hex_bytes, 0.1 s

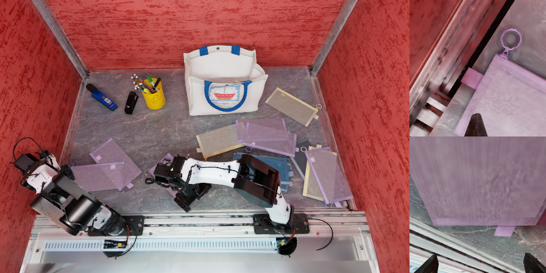R -38 942 225, 17 97 -17, 69 0 73, 83. L -549 937 305, -19 94 28, 83 1 56, 0. Camera 982, -1 88 47, 100 1 0

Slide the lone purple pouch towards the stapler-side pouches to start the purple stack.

8128058288008008001D28008008008008007F7FFF
